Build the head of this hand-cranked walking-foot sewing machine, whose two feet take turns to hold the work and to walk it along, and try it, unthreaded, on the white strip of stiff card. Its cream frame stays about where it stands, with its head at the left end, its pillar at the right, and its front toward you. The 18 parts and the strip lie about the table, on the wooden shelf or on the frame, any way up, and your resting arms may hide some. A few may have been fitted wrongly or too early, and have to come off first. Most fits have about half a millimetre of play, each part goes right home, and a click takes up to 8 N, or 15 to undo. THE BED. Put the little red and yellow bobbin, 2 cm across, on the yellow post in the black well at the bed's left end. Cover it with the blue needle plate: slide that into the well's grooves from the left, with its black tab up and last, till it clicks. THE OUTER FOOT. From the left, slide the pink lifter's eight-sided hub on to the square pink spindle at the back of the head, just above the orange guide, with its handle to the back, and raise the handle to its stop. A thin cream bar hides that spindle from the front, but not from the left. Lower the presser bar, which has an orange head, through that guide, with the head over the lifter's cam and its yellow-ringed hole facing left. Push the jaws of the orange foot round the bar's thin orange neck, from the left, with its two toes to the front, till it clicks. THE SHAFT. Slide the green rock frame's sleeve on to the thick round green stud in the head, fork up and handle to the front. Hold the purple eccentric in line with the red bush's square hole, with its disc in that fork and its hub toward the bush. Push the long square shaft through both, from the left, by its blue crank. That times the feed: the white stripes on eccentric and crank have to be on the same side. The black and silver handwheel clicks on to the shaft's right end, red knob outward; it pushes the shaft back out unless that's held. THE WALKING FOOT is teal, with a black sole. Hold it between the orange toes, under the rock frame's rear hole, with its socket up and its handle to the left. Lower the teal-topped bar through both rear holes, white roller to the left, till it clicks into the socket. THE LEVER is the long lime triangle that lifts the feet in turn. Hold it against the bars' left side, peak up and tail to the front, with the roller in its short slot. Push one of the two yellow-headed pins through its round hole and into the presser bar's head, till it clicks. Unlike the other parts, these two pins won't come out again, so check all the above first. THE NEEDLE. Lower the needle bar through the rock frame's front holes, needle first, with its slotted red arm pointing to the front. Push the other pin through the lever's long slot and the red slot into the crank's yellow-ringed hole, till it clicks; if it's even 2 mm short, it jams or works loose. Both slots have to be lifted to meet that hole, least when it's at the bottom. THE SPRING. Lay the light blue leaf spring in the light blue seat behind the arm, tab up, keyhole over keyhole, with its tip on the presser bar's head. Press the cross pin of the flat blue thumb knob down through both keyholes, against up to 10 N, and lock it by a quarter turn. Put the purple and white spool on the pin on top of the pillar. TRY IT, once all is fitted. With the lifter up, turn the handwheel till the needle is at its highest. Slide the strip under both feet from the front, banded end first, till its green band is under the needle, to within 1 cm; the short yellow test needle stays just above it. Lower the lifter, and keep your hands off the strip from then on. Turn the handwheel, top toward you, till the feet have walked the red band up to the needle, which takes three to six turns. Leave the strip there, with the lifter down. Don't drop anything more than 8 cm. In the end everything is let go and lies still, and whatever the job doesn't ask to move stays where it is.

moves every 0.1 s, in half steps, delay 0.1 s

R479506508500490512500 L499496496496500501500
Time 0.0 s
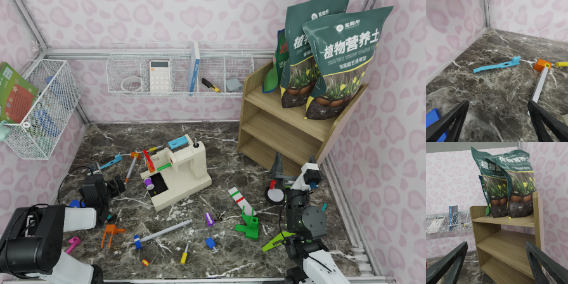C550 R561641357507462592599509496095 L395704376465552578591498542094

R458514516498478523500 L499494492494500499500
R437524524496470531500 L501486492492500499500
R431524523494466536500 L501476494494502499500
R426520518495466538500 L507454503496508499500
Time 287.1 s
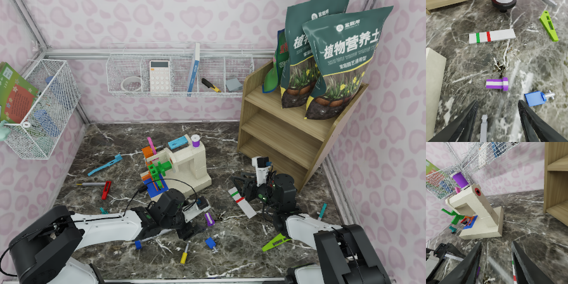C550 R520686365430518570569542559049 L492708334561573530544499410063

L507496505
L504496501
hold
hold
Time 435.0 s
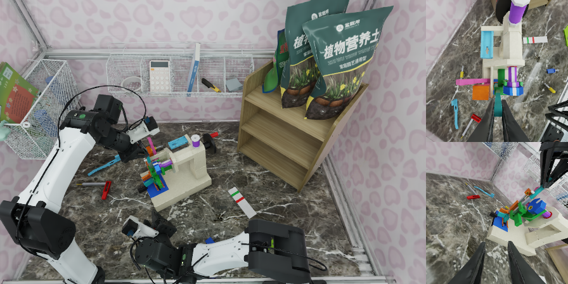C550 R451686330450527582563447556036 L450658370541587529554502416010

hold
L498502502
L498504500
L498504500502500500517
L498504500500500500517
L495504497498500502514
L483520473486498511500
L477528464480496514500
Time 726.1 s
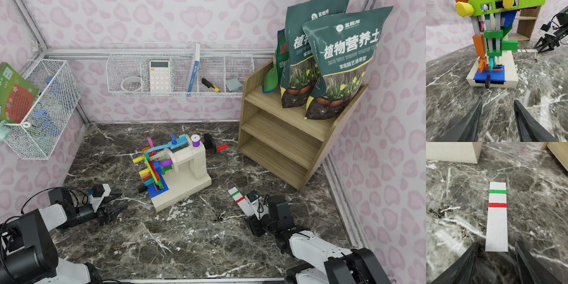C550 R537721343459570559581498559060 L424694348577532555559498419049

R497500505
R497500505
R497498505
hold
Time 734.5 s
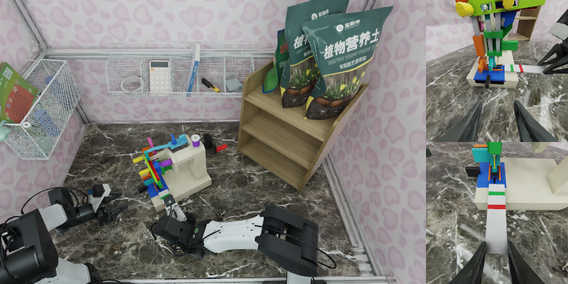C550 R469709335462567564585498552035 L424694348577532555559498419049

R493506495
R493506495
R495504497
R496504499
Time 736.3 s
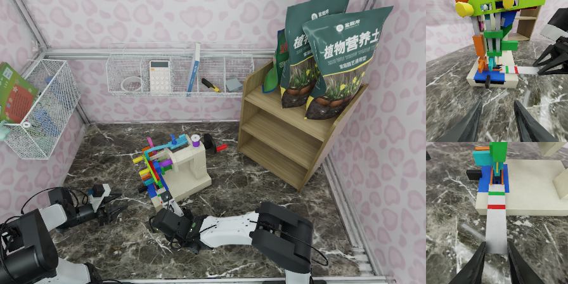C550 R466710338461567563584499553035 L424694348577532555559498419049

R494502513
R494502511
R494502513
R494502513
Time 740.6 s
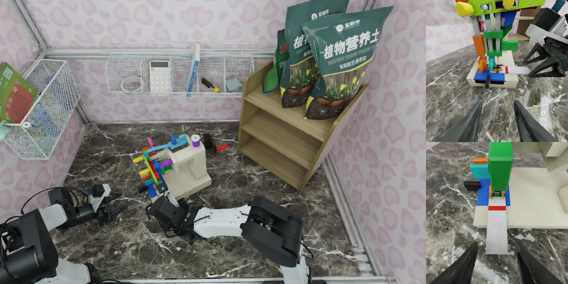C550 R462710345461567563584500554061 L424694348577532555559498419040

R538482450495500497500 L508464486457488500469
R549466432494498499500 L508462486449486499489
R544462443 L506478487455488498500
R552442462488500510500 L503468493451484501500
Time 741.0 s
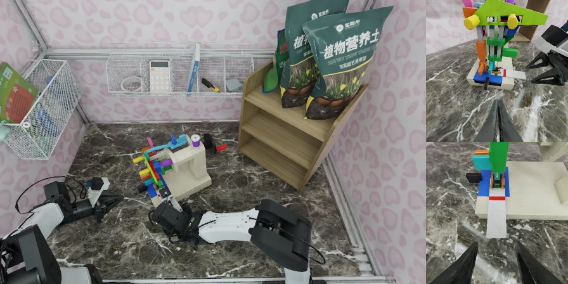C550 R465709340460569561584500555061 L425688347575539554562489422000

R565430478481500516500 L502452502450480503500
R576414494474504525500 L502426520449480509500
R576400515473510531500 L499416529447478510500
R565418533472516534475 L503420538443476511500
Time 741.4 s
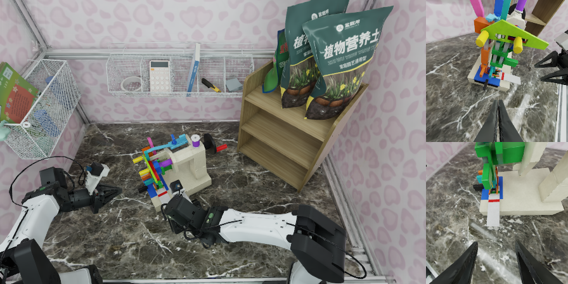C550 R471696337453567557583511554061 L426678350571550550567477429000

R554442539469520532475 L506428542439476509500
R542462541471520528487 L513442538441478509500
R532462539474520527500 L514450532445480510500
R524460532480518526500 L514464520451482509500
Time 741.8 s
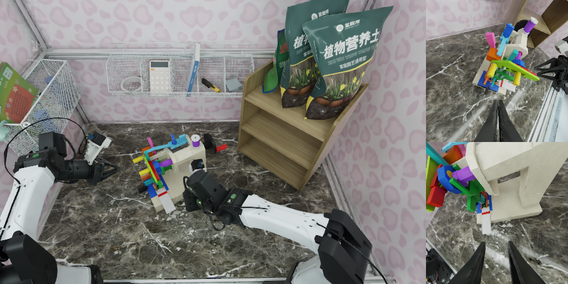C550 R481684347449565556586534539037 L428660361564564543573467441000

R528458531480518526500 L520464521455480510500
R532458533480520526500 L525464524458480514500
R532462531482520524500 L527466526462482515500
R536460530480522524500 L531480537467478518500
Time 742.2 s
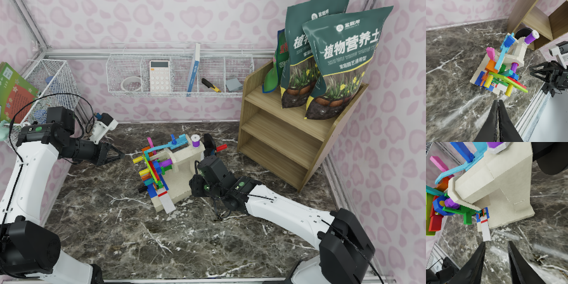C550 R485681353448565556585545527037 L432651366559572535577461450000

R542462529478524524500 L535498544465474521500
R537466522482520522500 L527510536471476518500
R542468517480520522500 L528528542475476519500
R545468514476522523500 L529540546477474520500
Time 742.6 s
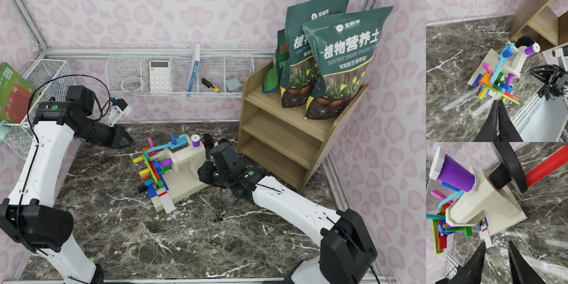C550 R492677361450564558582557509037 L441647374551581529583461461000

R536466510481518520500 L520534545483478519500
R542462508480522522500 L530536541487484517500
R545464504476522525500 L531536537490488514500
R553462502471526528500 L520526529494490511500
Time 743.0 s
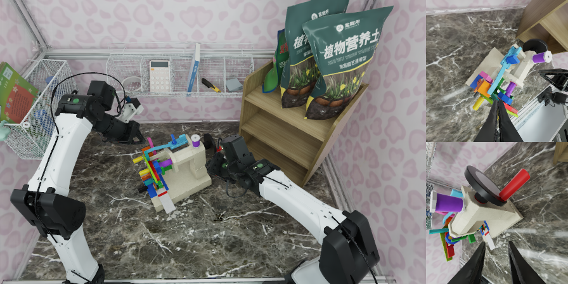C550 R499674365451565558577564493037 L447651380544586525588464469000

R558460506469530530500 L510520521498492509500
R547462502469528532500 L496512513499494506500
R540466499467526532500 L494508511501494506500
R532472508465524533500 L494508511501496504500
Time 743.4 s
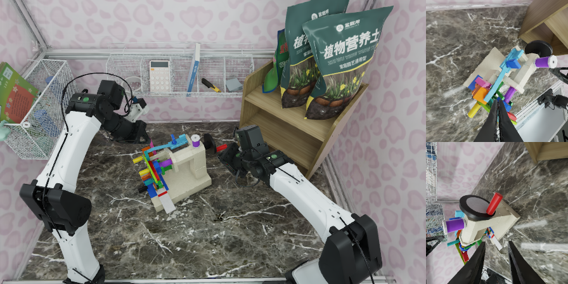C550 R507670369452566557564571472037 L450653382542588524589465471000

R524478518466522535500 L494508511501496504500
R512496532467518530500 L494506511
R502514534468512526500 L498506511
R496518531473508521500 L499504508
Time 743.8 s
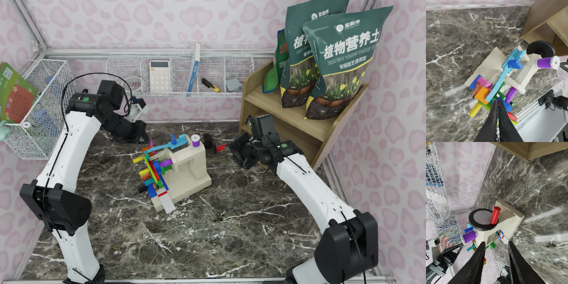C550 R512666375449566555548575455037 L449654382540588524590466473000

R493510520481504518500 L501502508
R497502515486504513500 L501498506
R497500515490502510500 L501496504
R499500514493502505500
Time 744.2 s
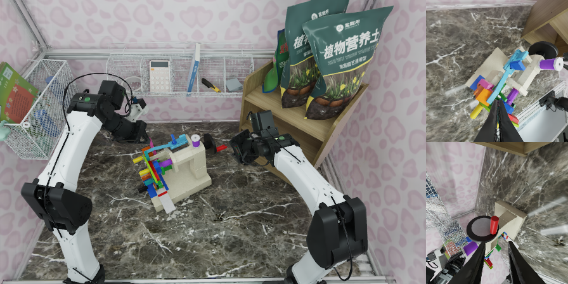C550 R512668379446567552541574447037 L449655383540589524591467473000

R500506512493502505500
R500506510492502503500
R501504514493502505500
R501502514495502505500
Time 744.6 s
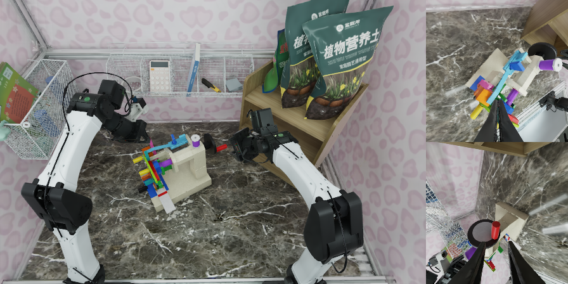C550 R512669382446567551538573444037 L449654383540588525590467473000

R501502508494500503500
hold
R498496500
R497496496
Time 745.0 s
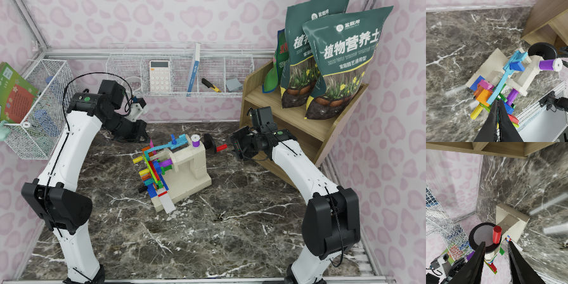C550 R512670385446567551537573443037 L449654383540588525590467473000

R499498496
hold
R502504498
R500504498
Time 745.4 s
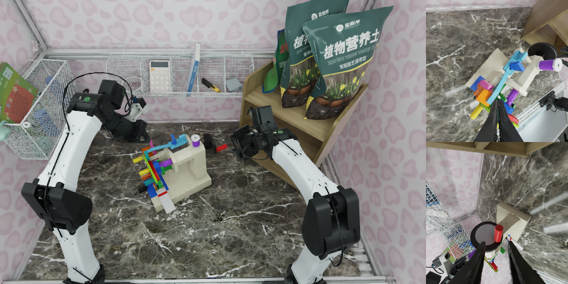C550 R512669384445567550537573443037 L449654383540588525590467473000

hold
hold
hold
hold
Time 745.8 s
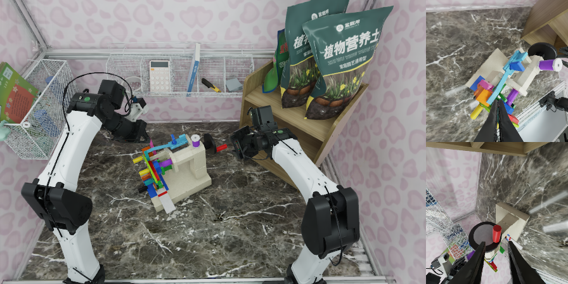C550 R512670384445568549537572442037 L449654383540588525590467473000

L504510509502500500500
L508518519504500501500
L510530523
L510540519
L505544517498500502500
L501538518496500503500
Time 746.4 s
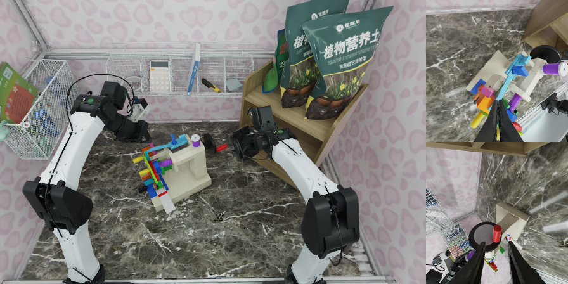C550 R512670384445568549537572442037 L450657386540588526590467473000

L494530523
L487526527
L485520531
L479514532
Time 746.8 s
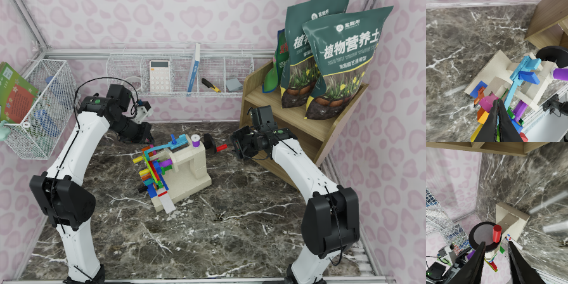C550 R512670384445568549537572442037 L451662389540589524590467473000

L474518533504500501500
L471524532
L469530532
L472534534505500505500
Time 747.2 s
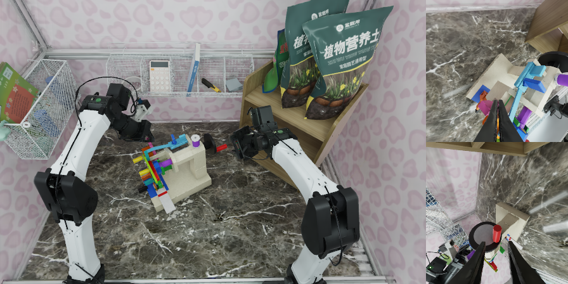C550 R512670384445568549537572442037 L450664392541588524590465473000

L473538529
L478538522503500504500
L483546507494502501500
L485550497488504500500
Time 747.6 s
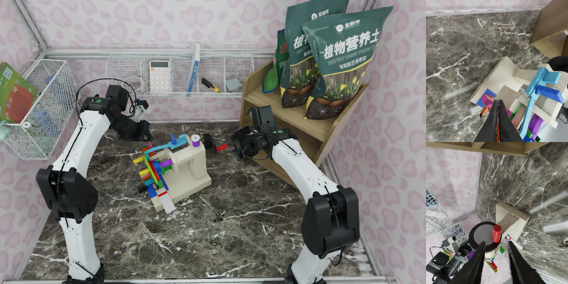C550 R512670384445568549537572442037 L447668397541588526590466473000

L488542492488504500500
L492540491481506495500
L495536493478508492500
L495530493476508490500
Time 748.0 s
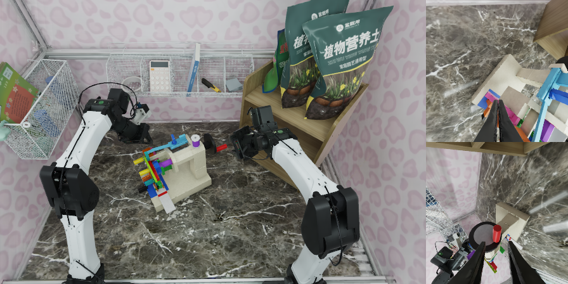C550 R512670384445568549537572442037 L446673397541589522590465474000

L494524489482506493500
L495516485489504496500
L497512486494504499500
L498516490
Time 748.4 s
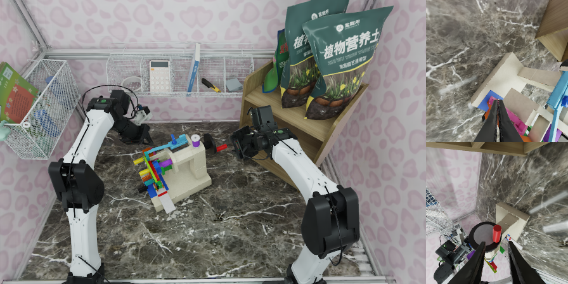C550 R512670384445568549537572442037 L445678399544589515589460475000

L497518492
L496518491
L497516492
L497516492
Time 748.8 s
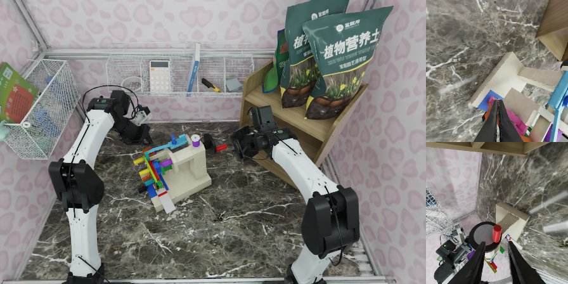C550 R512670384445568549537572442037 L445678399544589514588460475000

L497514492
L497514492
L497514492
L497508494
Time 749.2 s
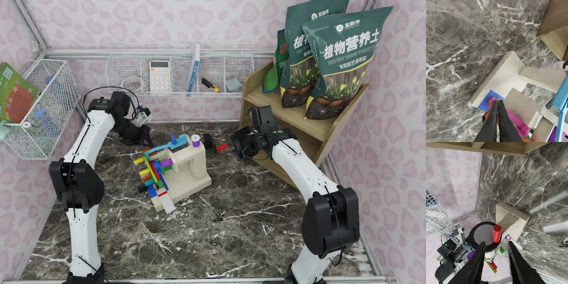C550 R512670384445568549537572442037 L445679398544589513588460475000

L497502496
L497502496
L497502496
L497502496
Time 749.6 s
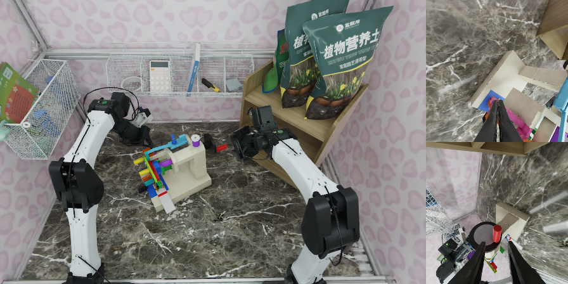C550 R512670384445568549537572442037 L445680398544589513588460474000

L497502496
L497502496
L497502496
L499500496
L499500496
L499500496
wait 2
R490508512502502502500 L494486499502502500500
R480516522506502501500 L490472502506504497500
R474528527 L471466509517506493500
R470542524500500498500 L459462520532510486500
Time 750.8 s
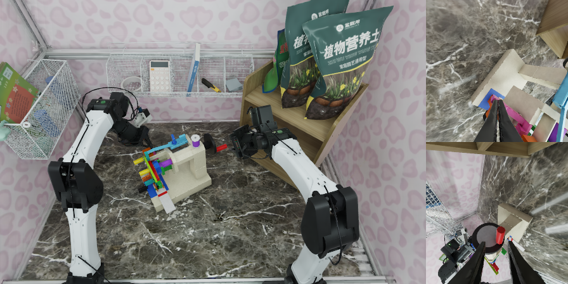C550 R511669386445566552536574443037 L443679397544589512588459474000

R473546517 L446468518544514484500
R478544512 L444460516558518481500
R487530505496500499500 L448454504568520481500
R492522499 L450454495572524483500
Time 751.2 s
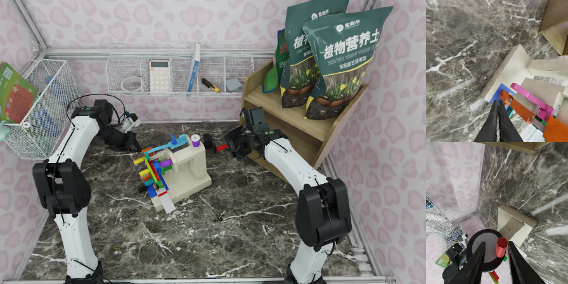C550 R507674389445566551536574443037 L432682394550585517585457469000

R495518497 L472454505561520489500
R495518497 L479456498557520491540
R497518496 L485464483555522492540
R497518496 L488470468548522493535
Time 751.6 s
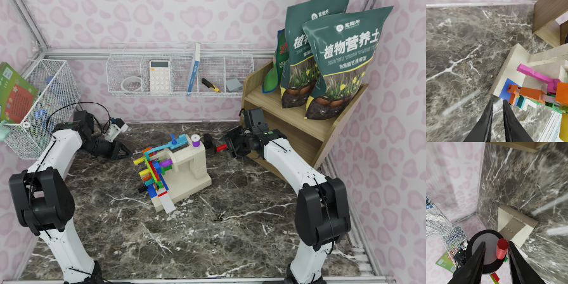C550 R507674390445566551536574443037 L425682388555578529580460456026

R497518494495498497473 L487466462550520493511
R497516494495500497473 L494464458554522494506
R497512494498498498487 L502468455550522493500
R496500499502498500494 L507466452552522493500
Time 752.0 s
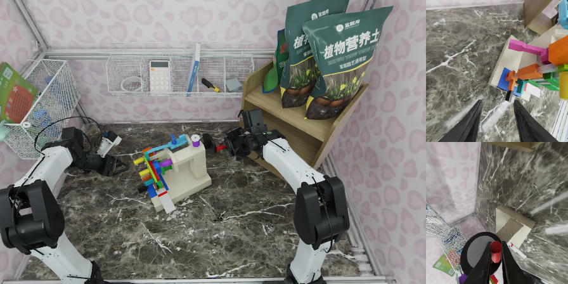C550 R507677389446568550536572441016 L421684376559573535576464446049

R498500498502498500494 L511466451553522492500
R497498496500498500495 L515468459547520491500
R497500496500498500504 L517466462551522491500
L521468461555524488500
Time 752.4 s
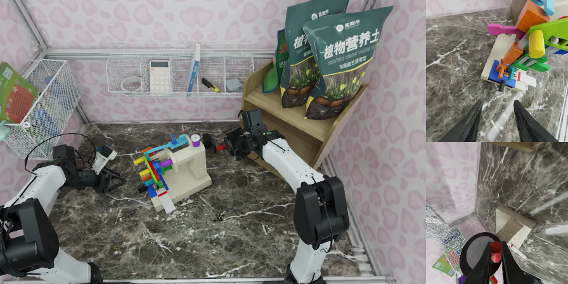C550 R507677390446568550537572442016 L422685365564565540571470436049

L522474455558524485500
L521470460562522484500
L515464483553518488500
L512464490553516490500
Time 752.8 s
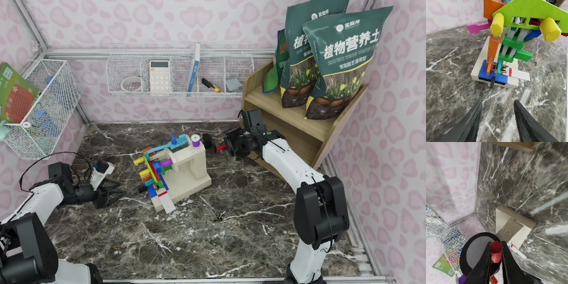C550 R507677389446568550537572442016 L424686354571554545564477427049

L509466492553514490500
L508472488547512489500
L504474491541510492500
L504472497535508493500
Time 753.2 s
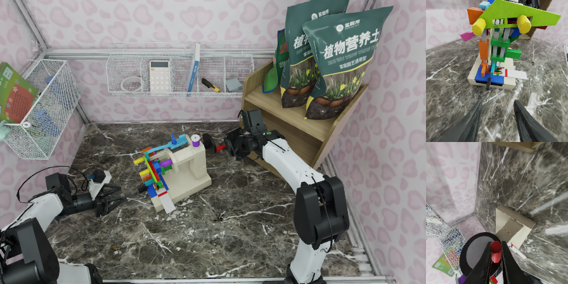C550 R507677390446568550537573442016 L425687350575544550560486421049

L501476496530506495500
L501478496528504495500
L501480496526504495500
L501482496524502496500
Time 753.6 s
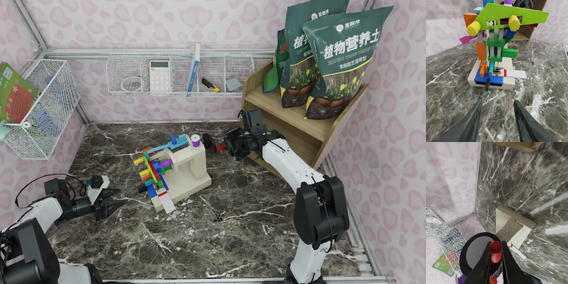C550 R507677389446568550537573442016 L424688348576539552559491420049

L502478500522504496500
L501476504520504496500
L501472508518504497500
L503474508515502495500
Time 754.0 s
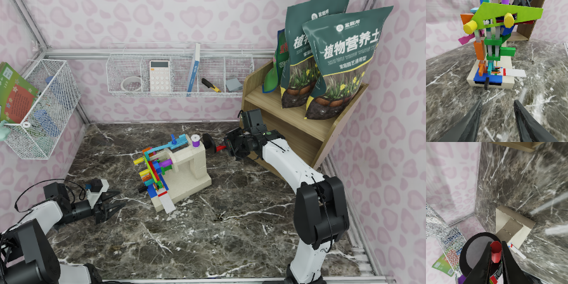C550 R507677389446568550537573442016 L424688347576537553559494419049

L503474508513502495500
L503474508513502495500
L501478506511502496500
L501484504508502497500
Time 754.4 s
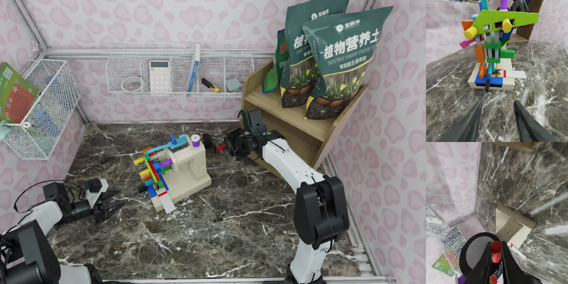C550 R507677389446568550537573442016 L424687347577534554558497419049

L501490504
L499494504
L497496505
L496498503
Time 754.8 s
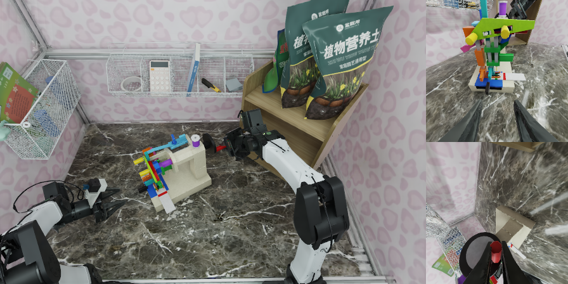C550 R507677389446568550537573442016 L425685347578532554558497418049

L496498503
hold
hold
hold
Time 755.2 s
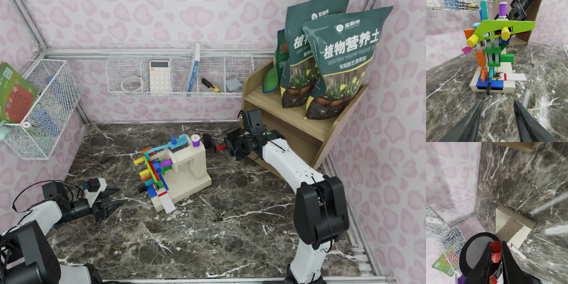C550 R507677389446568550537573442016 L424685348578531554558499418049

hold
hold
R502506498
R506514497498502498500
R504522501
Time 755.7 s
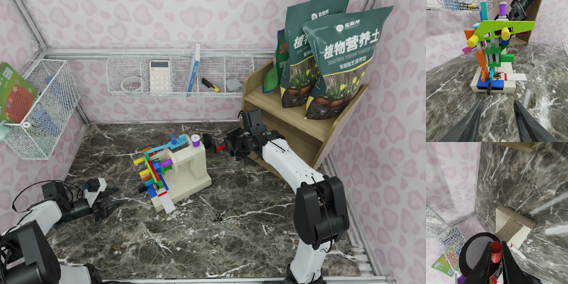C550 R507677389446568550537572442016 L424685348578531555558500418049

R503530506
R500526510
R497524515500502500500
R493522520502502500500
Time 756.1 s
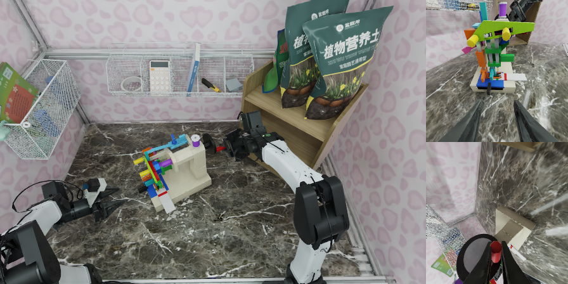C550 R506678390446567551537573443016 L424685348578531555558499418049

R491520526504502501500
R488516533
R484510535507502503500
R483502540509502504500
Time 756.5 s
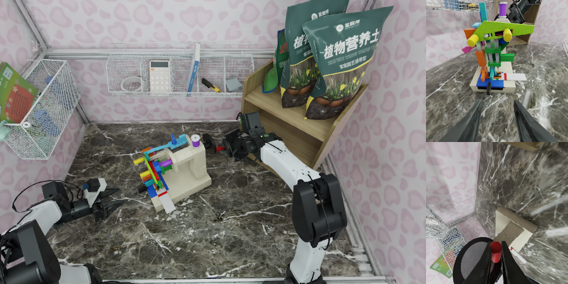C550 R505680391445566551537574443016 L424685348578531554558499418049

R483494540509502504500
R481488542509502504500
R482484544509502504500
R480478546511502506500
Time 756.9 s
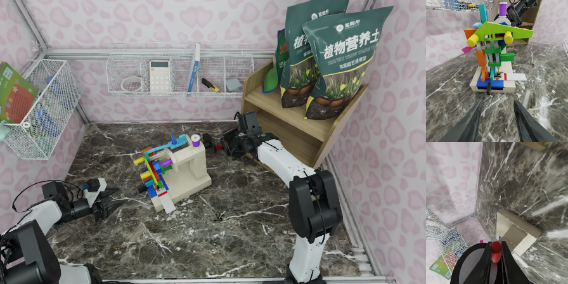C550 R504682394445566552537575445016 L424685348578531554558499418049

R480474546511502506500
R480470546511502506500
R480466548511502506500
R484462544511504506500
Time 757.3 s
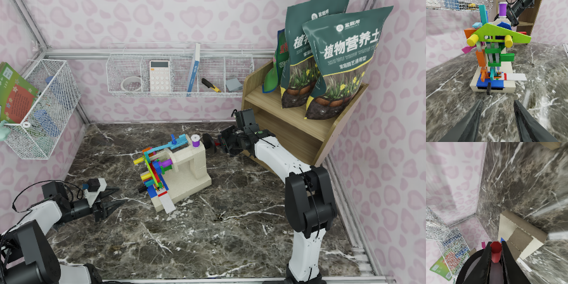C550 R502682397444565552537576446016 L424685348578531554558499418049

R485462541509504506500
R488462535509504504500
R488460535507504507500
R489460530507504505500
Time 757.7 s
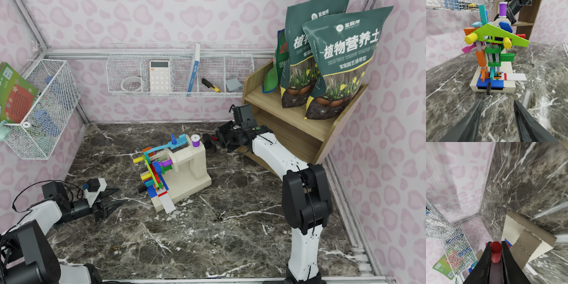C550 R499679401443563554536577448016 L424685348578531554558499418049

R489460530505502507500
R487456531505502507500
R487454529507502507500
R489452527508502509500
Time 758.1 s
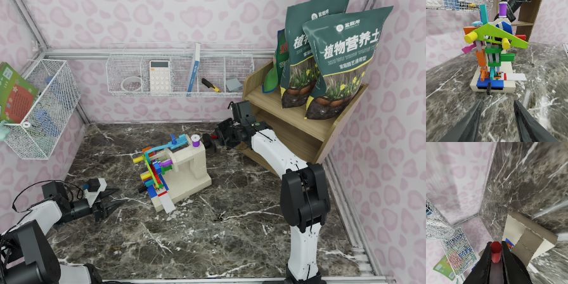C550 R499677402444564553537576447016 L424685348578532554558499418049

R488450525508502509500
R488450523508502509500
R489450520506502509500
R491452516505502507500
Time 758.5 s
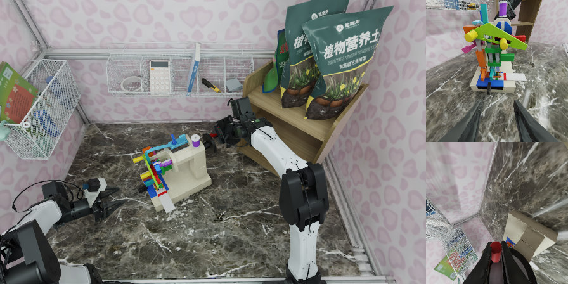C550 R499674402445565552537575446016 L424685348578532554558499418049

R490454514503500508500
R494456509503500508500
R495458505501500508500
R496462503501500506500
